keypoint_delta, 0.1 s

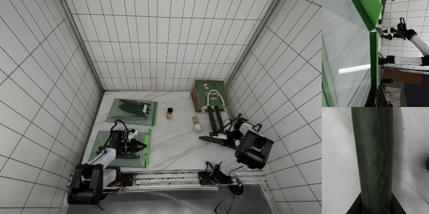R 469 881 367, -18 98 4, 31 2 95, 34. L -75 808 305, 96 23 13, 23 -97 0, 1. Camera 909, 3 79 61, 100 -3 0

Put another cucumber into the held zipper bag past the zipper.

R459460494507500526493500474 L500500500499504500501495500
